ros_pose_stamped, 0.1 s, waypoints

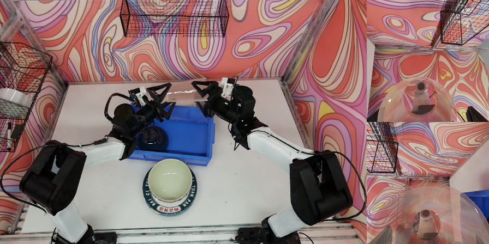R 436 -79 268, 70 71 -10, 0 -13 -99, 77. L 430 10 267, 66 -73 15, -3 17 99, 83. Camera -80 -19 848, 56 -2 -83, -3 -100 0
right_pose: {position: {x: 0.4357, y: -0.0789, z: 0.2683}, orientation: {x: -0.698, y: 0.250, z: -0.282, w: 0.609}}
right_gripper: {position: 0.0768}
left_pose: {position: {x: 0.4298, y: 0.0102, z: 0.2666}, orientation: {x: 0.598, y: 0.261, z: 0.241, w: 0.718}}
left_gripper: {position: 0.0833}

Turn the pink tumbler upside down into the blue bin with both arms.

right_pose: {position: {x: 0.4359, y: -0.0788, z: 0.2695}, orientation: {x: -0.701, y: 0.248, z: -0.282, w: 0.607}}
right_gripper: {position: 0.0358}
left_pose: {position: {x: 0.4318, y: 0.0097, z: 0.2603}, orientation: {x: 0.602, y: 0.272, z: 0.236, w: 0.712}}
left_gripper: {position: 0.0411}
